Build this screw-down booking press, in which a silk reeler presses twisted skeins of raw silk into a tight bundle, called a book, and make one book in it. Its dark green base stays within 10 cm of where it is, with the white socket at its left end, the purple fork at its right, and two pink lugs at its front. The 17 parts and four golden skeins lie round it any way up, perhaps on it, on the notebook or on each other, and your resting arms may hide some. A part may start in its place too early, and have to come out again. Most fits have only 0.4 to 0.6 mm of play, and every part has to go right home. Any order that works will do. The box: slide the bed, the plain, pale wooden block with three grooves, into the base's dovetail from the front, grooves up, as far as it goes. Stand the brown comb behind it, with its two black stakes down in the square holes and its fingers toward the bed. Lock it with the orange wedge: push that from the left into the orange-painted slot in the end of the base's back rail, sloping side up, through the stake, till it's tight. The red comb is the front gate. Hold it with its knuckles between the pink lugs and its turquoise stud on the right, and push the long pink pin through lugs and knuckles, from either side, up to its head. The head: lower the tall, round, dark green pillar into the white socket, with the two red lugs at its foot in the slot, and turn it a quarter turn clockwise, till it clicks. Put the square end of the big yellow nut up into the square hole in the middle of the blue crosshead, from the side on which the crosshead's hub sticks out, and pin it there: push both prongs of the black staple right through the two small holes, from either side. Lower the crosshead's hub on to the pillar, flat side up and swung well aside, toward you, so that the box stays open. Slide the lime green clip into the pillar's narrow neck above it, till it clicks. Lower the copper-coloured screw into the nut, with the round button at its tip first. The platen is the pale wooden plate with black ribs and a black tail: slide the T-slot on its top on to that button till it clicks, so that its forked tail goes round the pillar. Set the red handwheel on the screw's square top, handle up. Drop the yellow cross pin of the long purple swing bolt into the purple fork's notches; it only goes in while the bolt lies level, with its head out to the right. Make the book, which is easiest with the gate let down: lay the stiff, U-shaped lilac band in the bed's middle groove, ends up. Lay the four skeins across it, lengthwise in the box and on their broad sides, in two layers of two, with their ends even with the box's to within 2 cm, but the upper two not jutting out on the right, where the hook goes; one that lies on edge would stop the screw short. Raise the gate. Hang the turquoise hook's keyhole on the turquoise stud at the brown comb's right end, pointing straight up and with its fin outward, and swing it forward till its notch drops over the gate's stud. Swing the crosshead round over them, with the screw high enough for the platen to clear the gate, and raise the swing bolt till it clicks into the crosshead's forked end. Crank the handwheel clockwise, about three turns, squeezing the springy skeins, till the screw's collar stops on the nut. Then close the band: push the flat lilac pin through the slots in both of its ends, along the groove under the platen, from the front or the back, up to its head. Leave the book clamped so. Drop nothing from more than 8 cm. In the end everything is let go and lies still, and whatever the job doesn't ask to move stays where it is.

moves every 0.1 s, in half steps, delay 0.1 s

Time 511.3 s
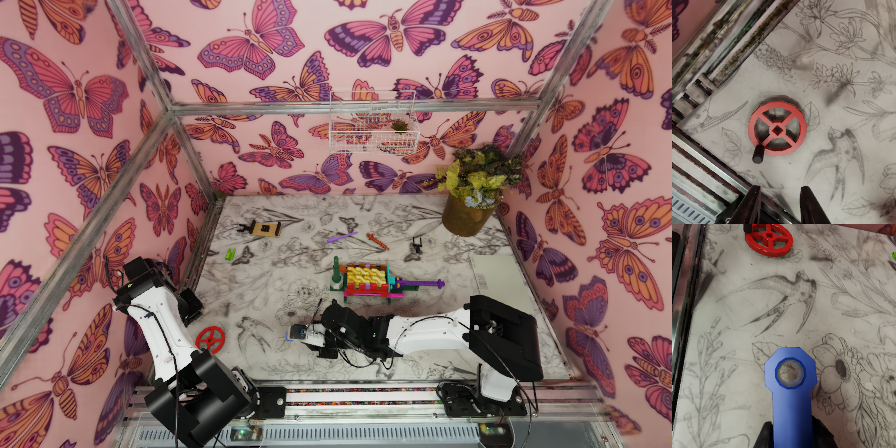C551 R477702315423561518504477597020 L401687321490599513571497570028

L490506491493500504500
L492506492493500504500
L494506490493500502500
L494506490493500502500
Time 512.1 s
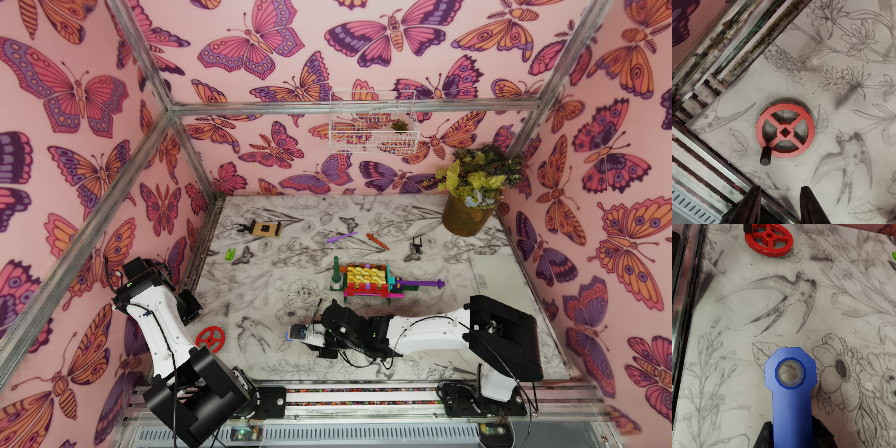C551 R477702315423561518504477597020 L399688320488599511570501571028

hold
hold
R500504502
R500510502500500502490
R500512500501500504490
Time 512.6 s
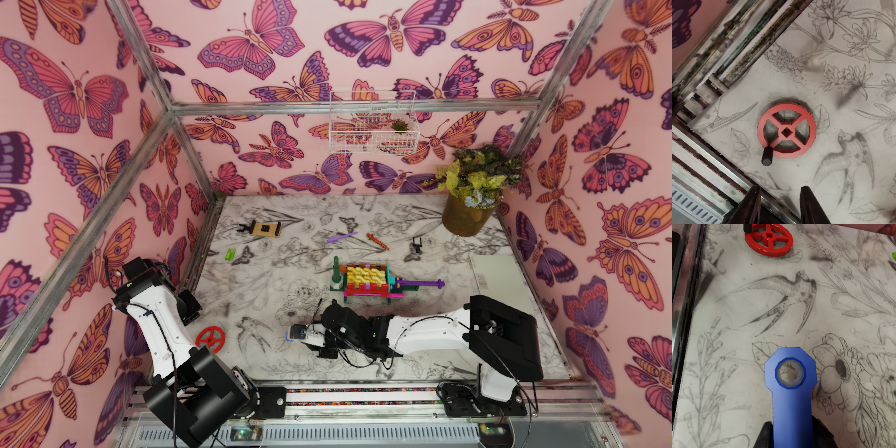C551 R477702315423561518504477597020 L399688320488599510571501571028

R502518500
R506524500499500504490
R509528498
R509524498
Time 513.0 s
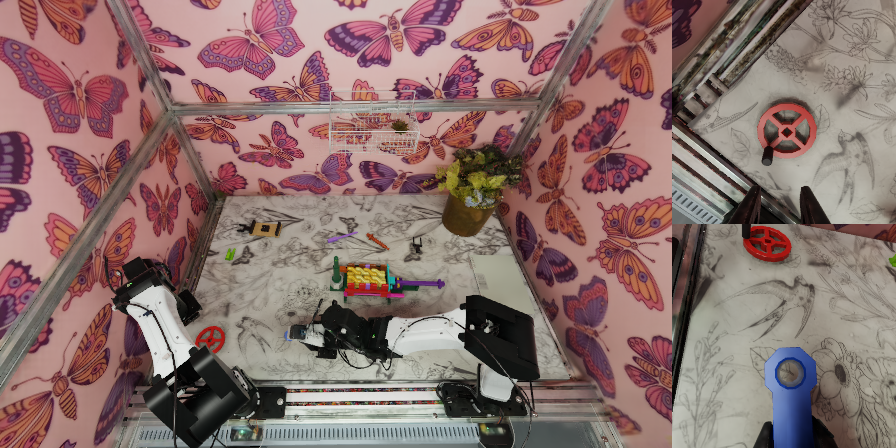C551 R476703315421559518505476597020 L399688320488599510571501571028

R509516498
R507512498
R509512496
R509514496
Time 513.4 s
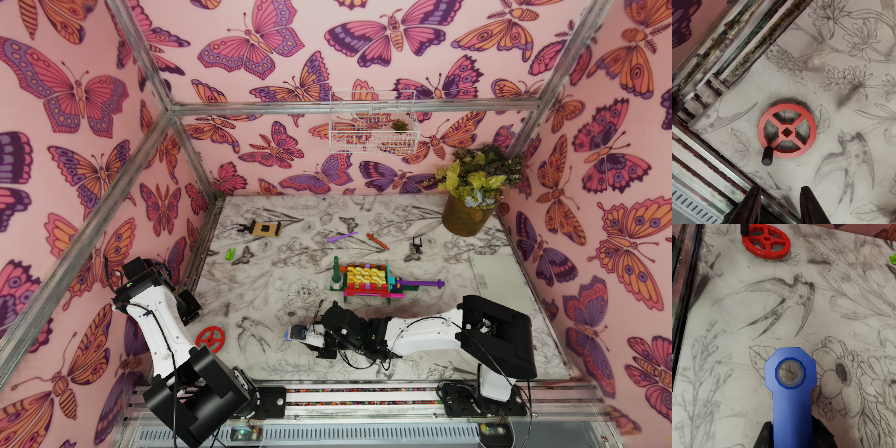C551 R476704315421558518505476597020 L399688320488599510571501571028

R509514496
R505508497
hold
hold
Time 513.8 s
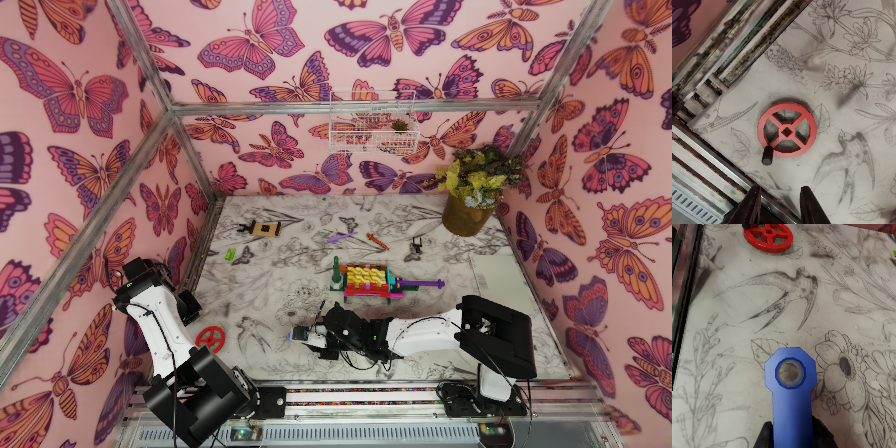C551 R477705315421559518505477597020 L399688320488599510571501571028

R497500503501500502490
R494502507
R491502510
R489502512
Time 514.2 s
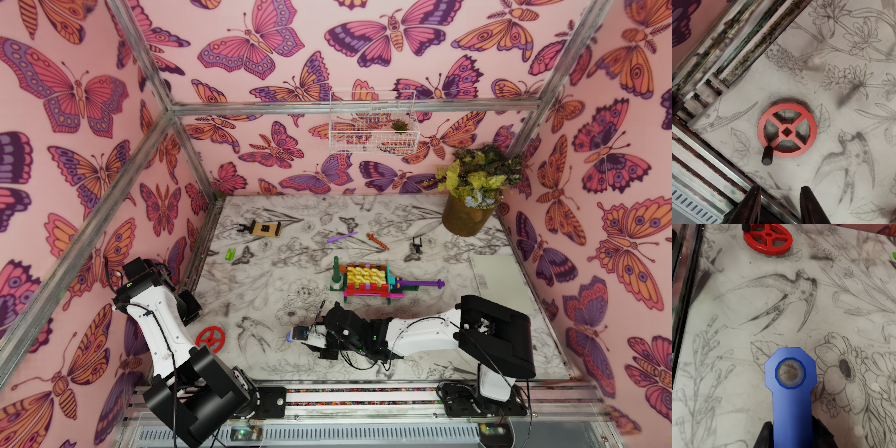C551 R477706315421559518505477597020 L399688320488599510571501571028

R487498511500498500490
R485498511
R485502511496498493490
R488506507492498490490
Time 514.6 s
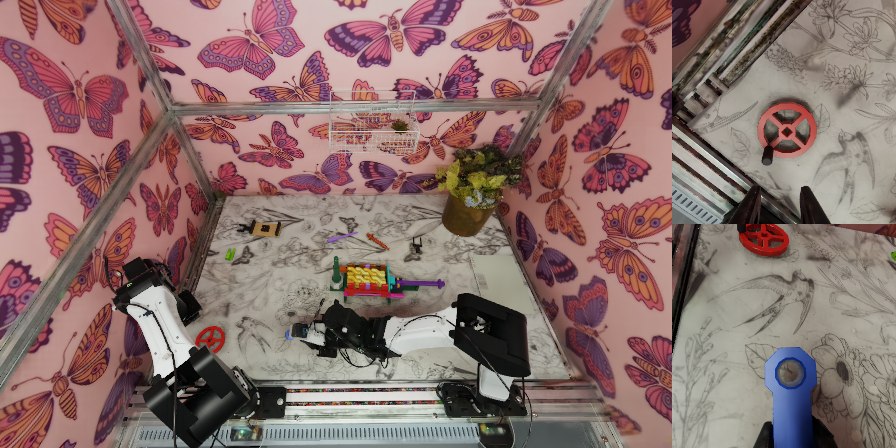C551 R476706317421558518505478597020 L399688320488599510571501571028

R490506506489498487490
R493504504487498486490
R493504504486498484490
R493506502486498484490
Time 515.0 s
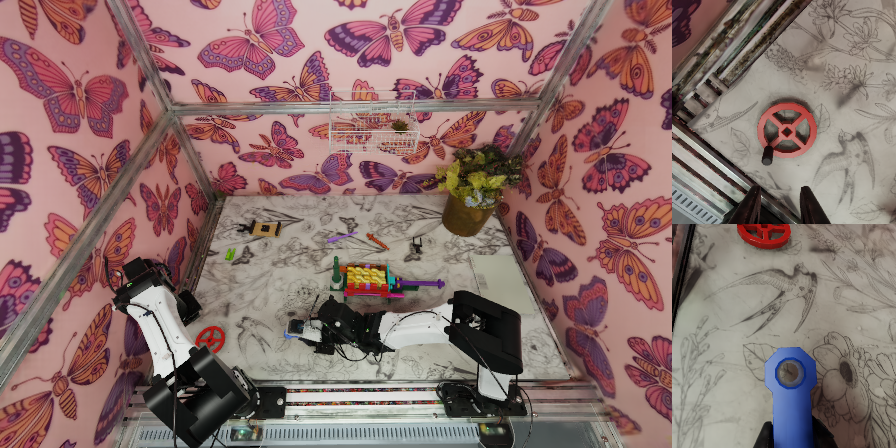C551 R474707318424563514504483598020 L399688320488599510571501571028

R495508503484498483490
R498510501484498483490
R500510500484500483490
R500510500486500484490
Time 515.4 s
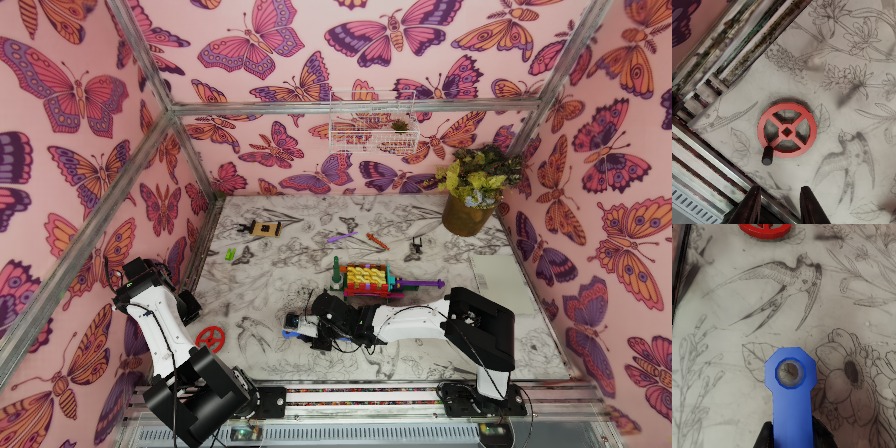C551 R473708319427568510503488599020 L399688320488599510571501571028

R499508498486498484490
R499508498486498484490
R500508498486498484490
R500508498486498484490
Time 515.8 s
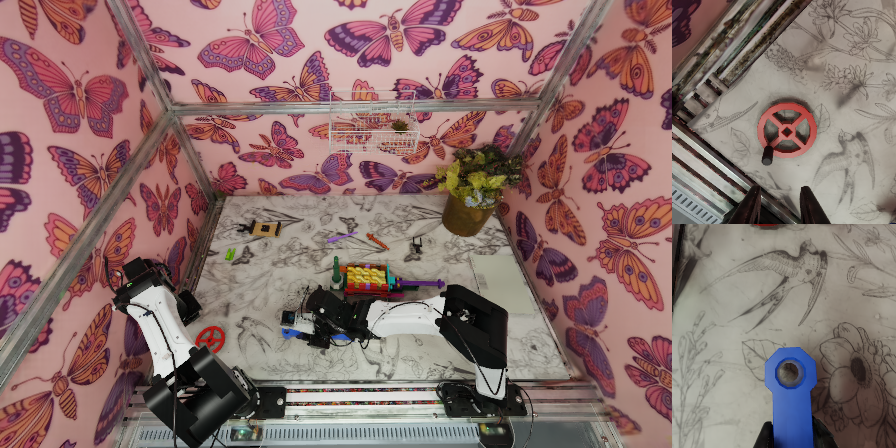C551 R473709320431572506502494600020 L399688320488599510571501571028

R500508498487498486490
R500508498487498486490
R503508497490498489490
R503508497494498492490
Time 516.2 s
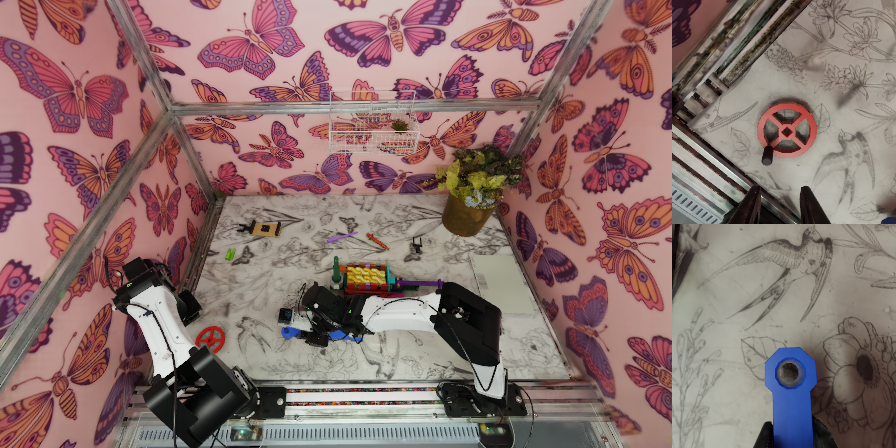C551 R472710320434575502502499600020 L399688320488599510571501571028

R503506495495500495490
R503502497495500495490
R503502497497498495490
R503502497497498495490
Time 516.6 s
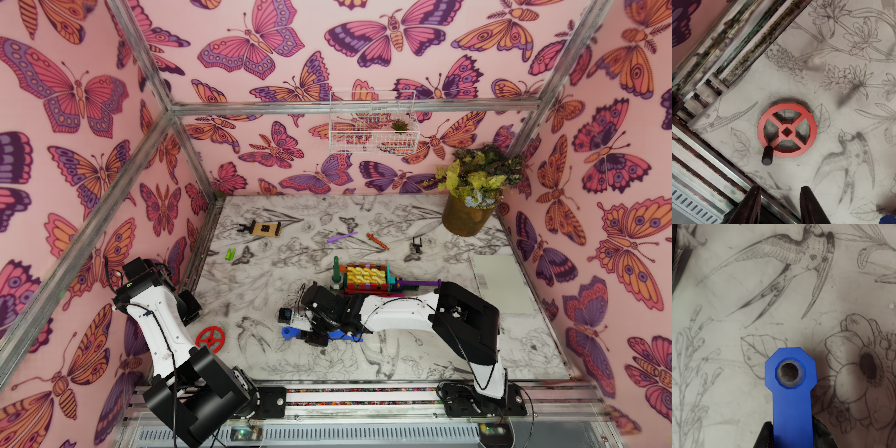C551 R472711320435576501502500600020 L399688320488599510571501571028

R503502497497498495490
R503500497497498495490
R501500496
hold
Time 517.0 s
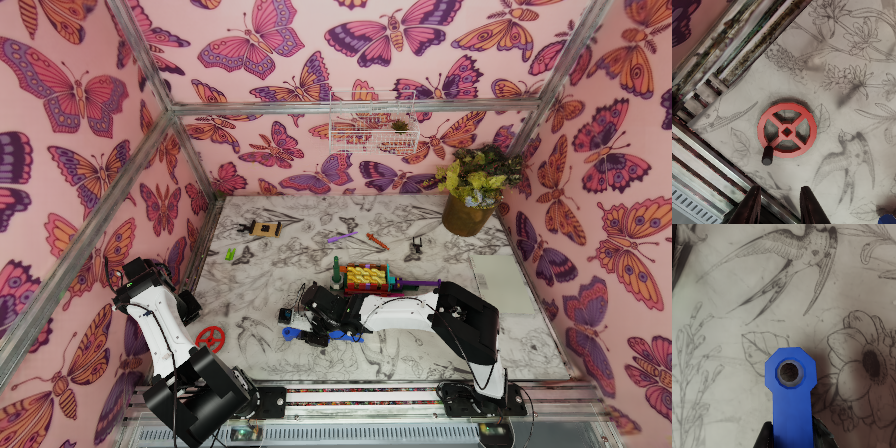C551 R473711320436577500502501600020 L399688320488599510571501571028

hold
hold
hold
R498506500
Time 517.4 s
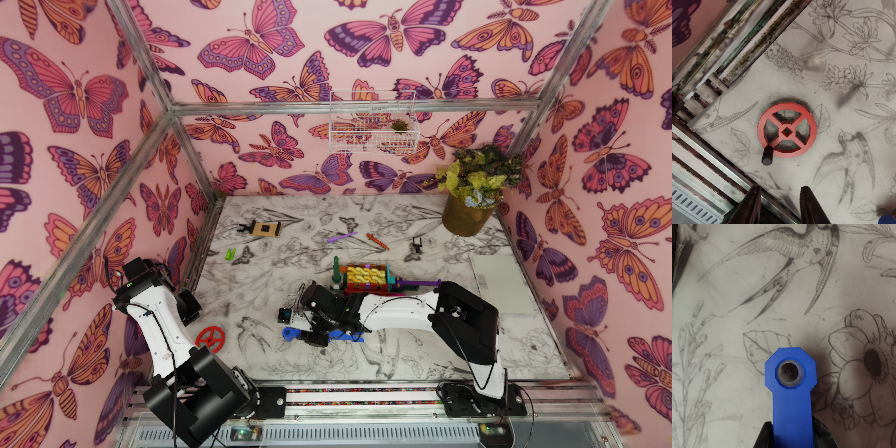C551 R473711320437578500502502600020 L399688320488599510571501571028

R498510500
R498514500
R498516500
R498516501
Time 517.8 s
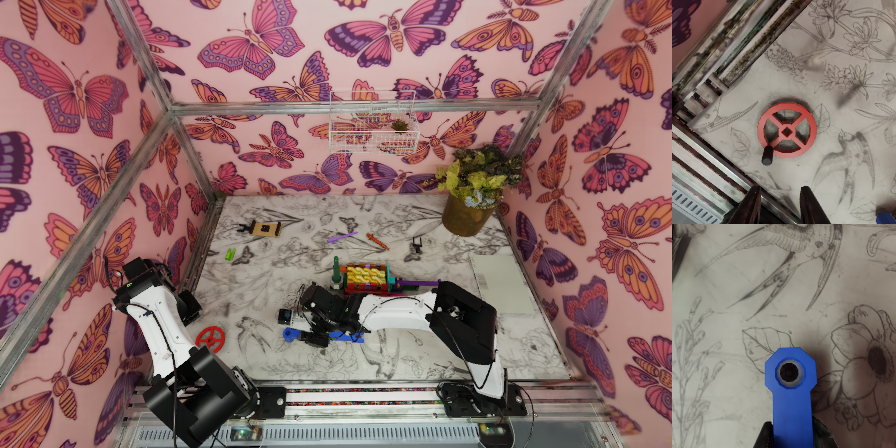C551 R473713319438578499502503600020 L399688320488599510571501571028

R498516501
R500514500
R502512500
R502510499
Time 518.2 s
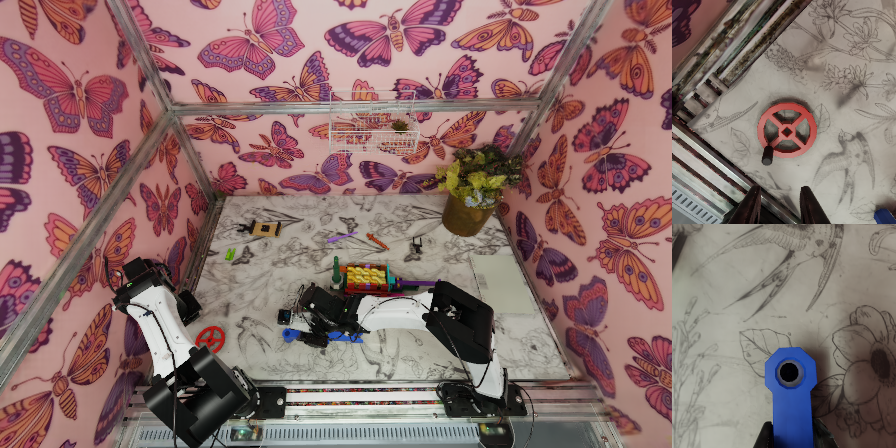C551 R472714320437578499502502600020 L399688320488599510571501571028

R504510499
R505510497
R505510497
R505510497
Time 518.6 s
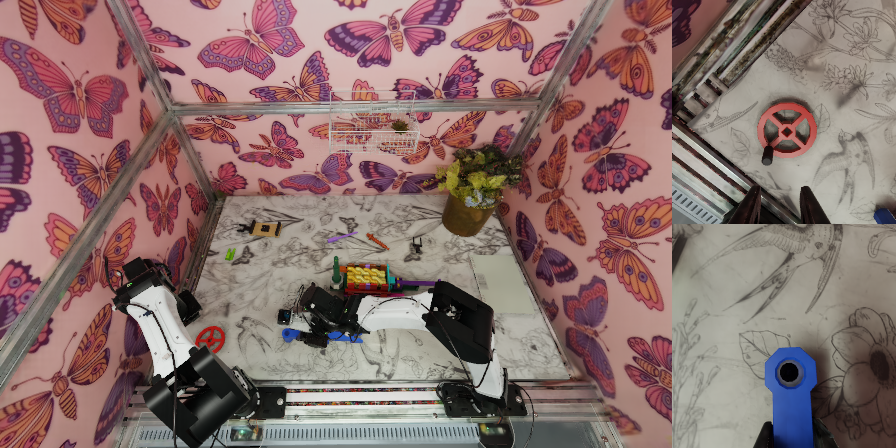C551 R472714320437577499502502600020 L399688320488599510571501571028

R502506499
R502504499
R504504499
R504504499
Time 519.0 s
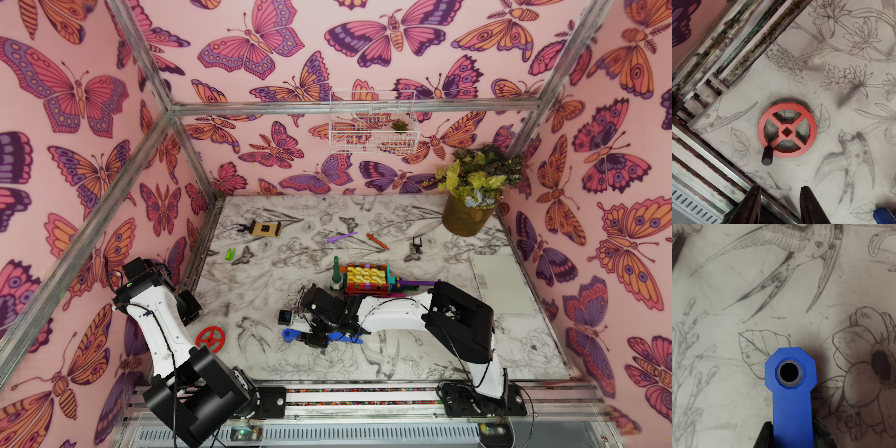C551 R472714320436577500502502600020 L399688320488599510571501571028

R505504497
R505504497500500498514
R504506499500500498513
R504504499500500498511
hold
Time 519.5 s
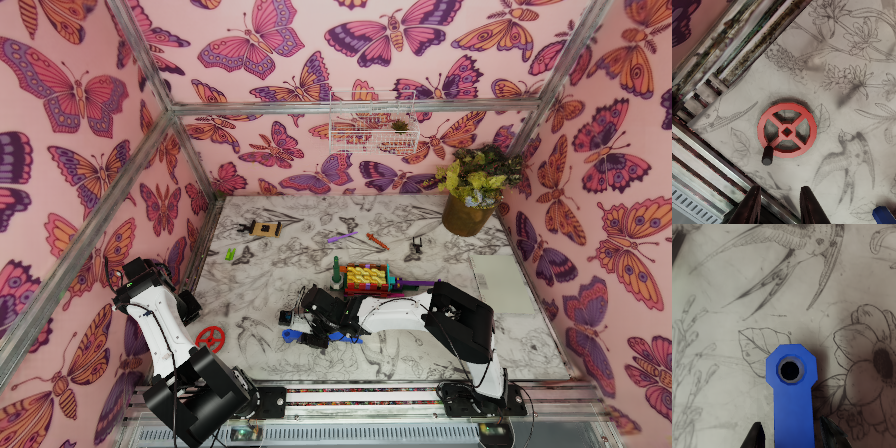C551 R472715320436577500502502600032 L399688320488599510571501571028

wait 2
R515482500
R525466500
R542444498
R554422499
R562408501500502502500
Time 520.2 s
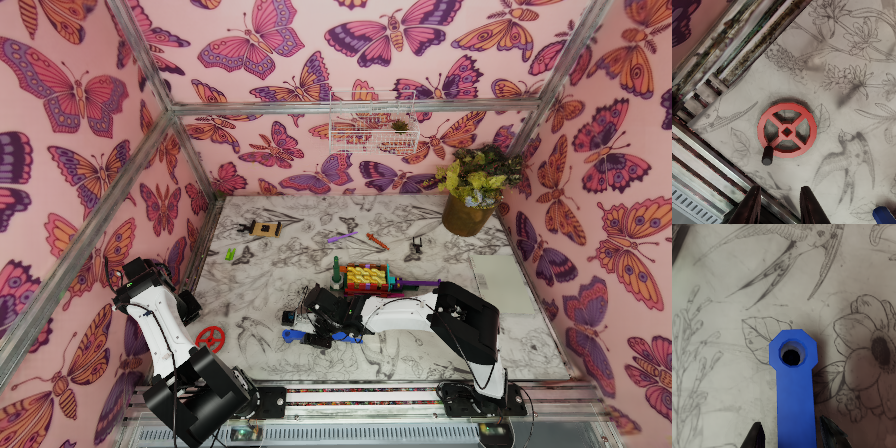C551 R476712319437578500502502600032 L399688320488599510571501571028

R566408500
R573432515493512496500
R579456529488522491500
R573478531486524488500
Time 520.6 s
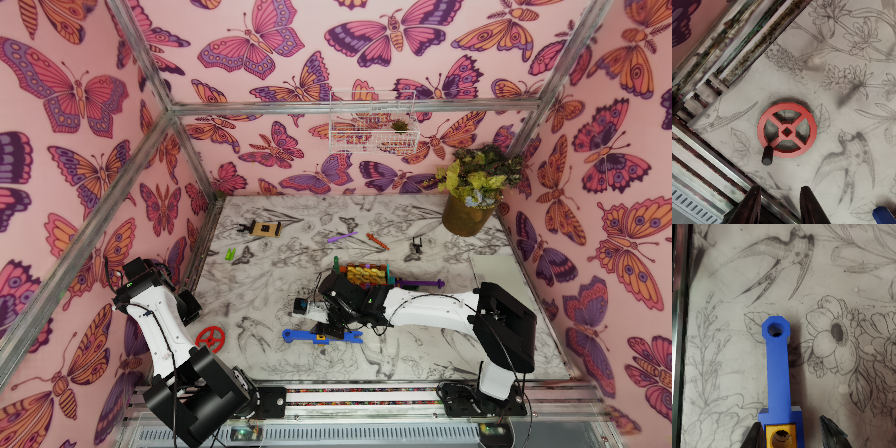C551 R484699322435576503506501600032 L399688320488599510571501571028

R575488536485530488500
R577486538483534487500
R567484536484532490500
R570478543486534490500
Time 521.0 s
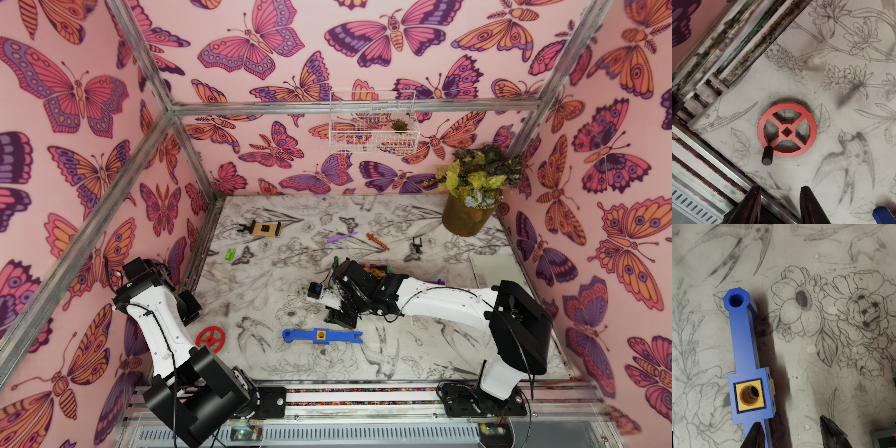C551 R496697330441580507521507597032 L399688320488599510571501571028

R571476545486536490500
R563474543488534491500
R566468548488536491500
R565462552488538491500
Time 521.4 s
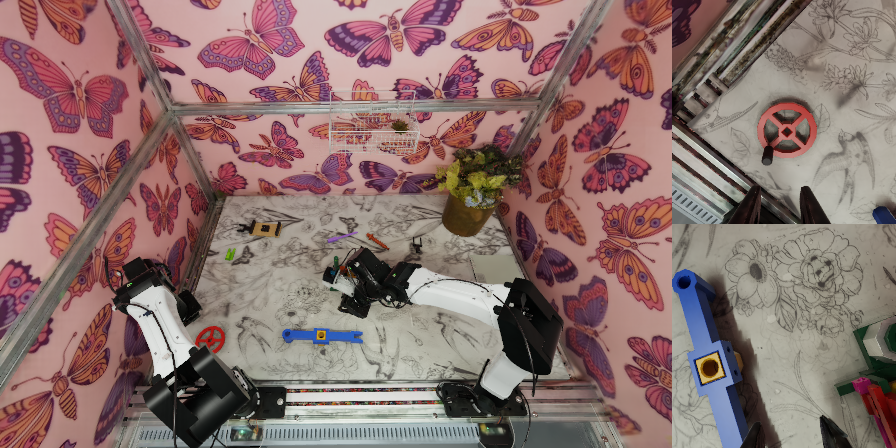C551 R504697336447584510535512593032 L399688320488599510571501571028

R556460547491534494500
R561460551491538494500
R566462548490538491500
R561464543490534491500
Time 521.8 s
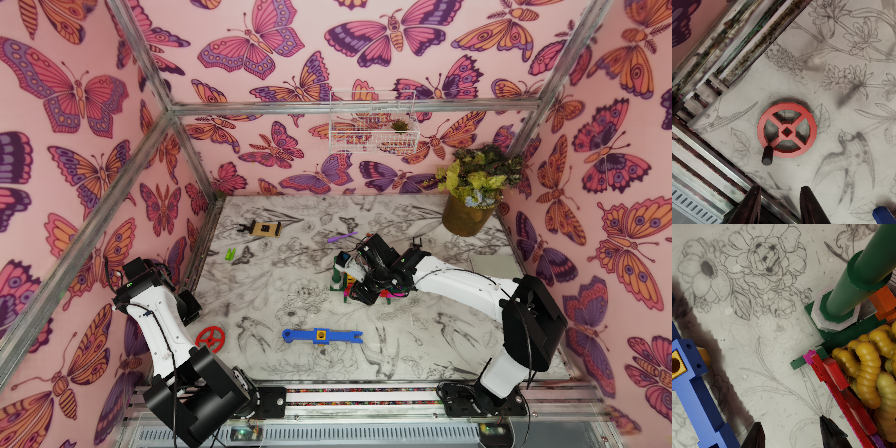C551 R513695344452587513551515585032 L399688320488599510571501571028

R566464550490536491500
R568472548488538489500
R562480541488534489500
R565492544485536488500
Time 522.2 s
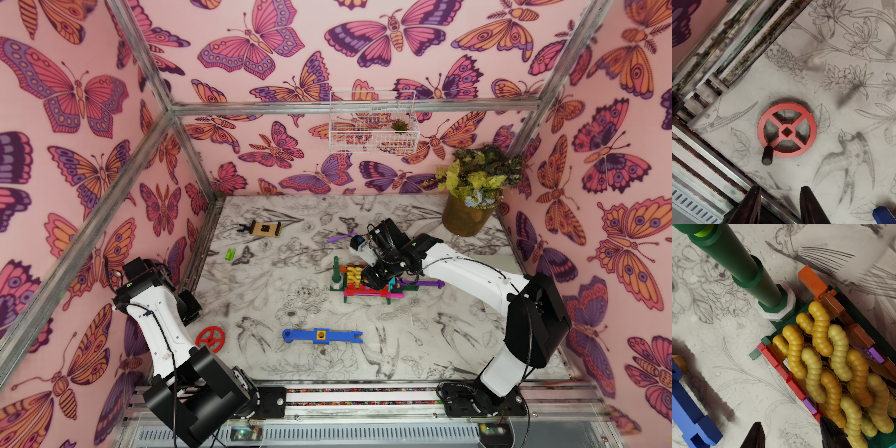C551 R521690352458589518565516574032 L399688320488599510571501571028

R569502545483538485500
R562504541483534487500
R567506544483536487500
R567506544483538487500
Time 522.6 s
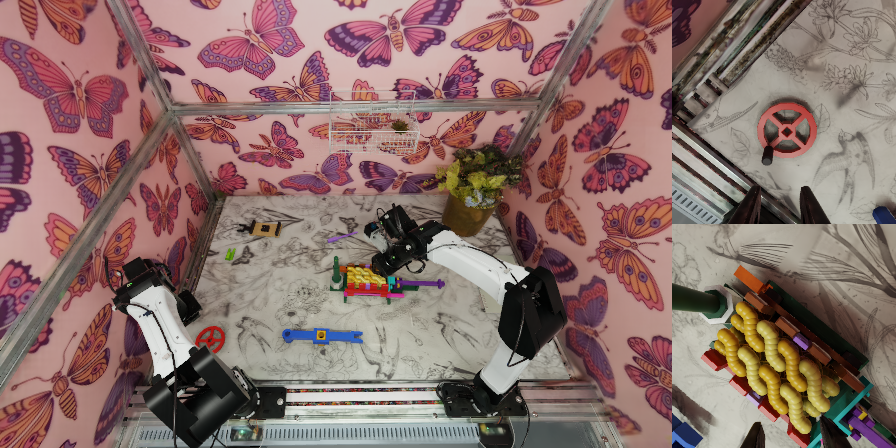C551 R530690360465592519577517561032 L399688320488599510571501571028

R560506538485534488500
R566508542485536486500
R570510543485538486500
R562508539486534488500
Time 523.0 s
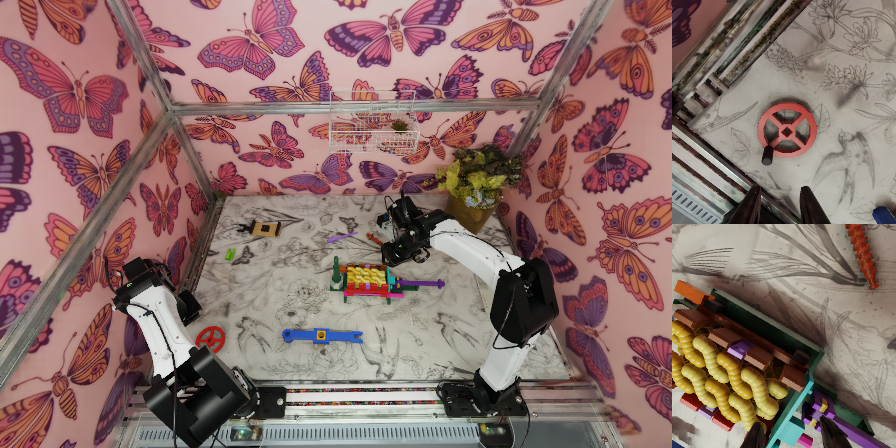C551 R538691367472594518587517546032 L399688320488599510571501571028

R568512542485536486500
R570512543483538485500
R560508538485534488500
R569512538483536487500
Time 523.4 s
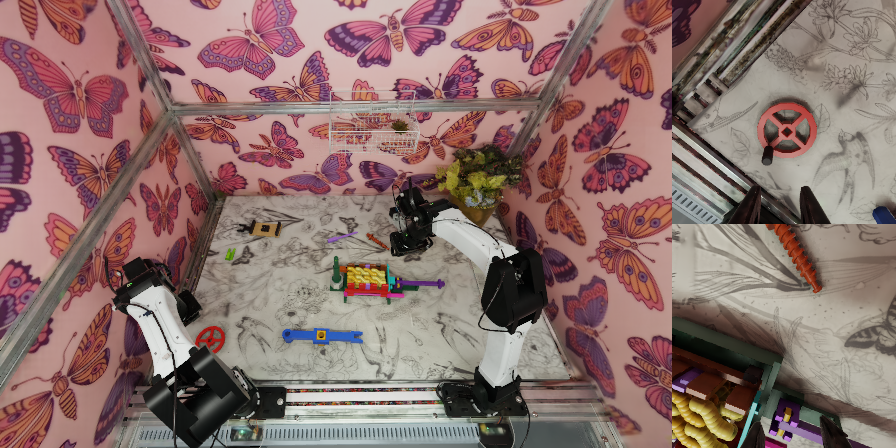C551 R547693376479596517594516530032 L399688320488599510571501571028

R574512535481538485500
R564510533483534485500
R568514532483536485500
R571514531481538485500
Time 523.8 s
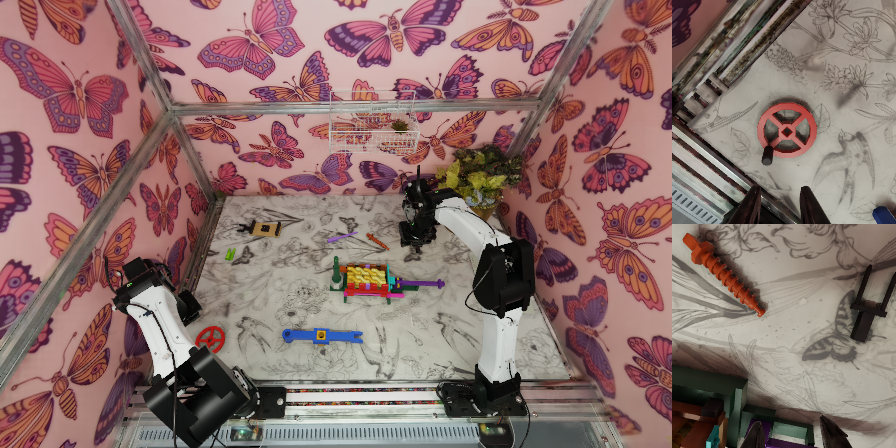C551 R556695385485598515598513514032 L399688320488599510571501571028

R565512527483536487500
R562520522483532487500
R553526510483528487500
R542528507485524488500
